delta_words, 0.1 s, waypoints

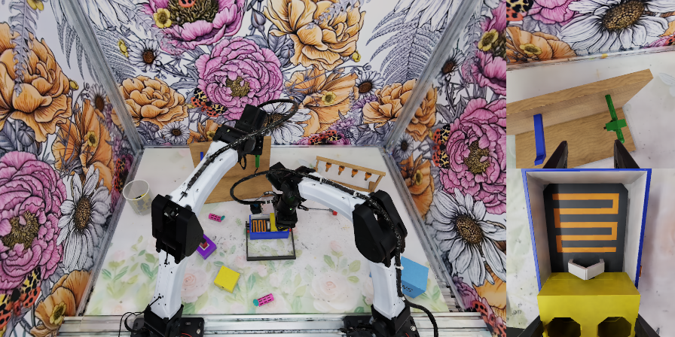R 96 816 458, -17 99 0, -4 -1 100, 62. L -14 618 639, 4 69 72, 99 4 -10, 36. Camera 880, 0 76 65, 100 0 0

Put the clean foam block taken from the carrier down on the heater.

R right 1 down 1 near 2 tipnear 1 cw 1 close 10 L right 0 tipaway 0 open 1
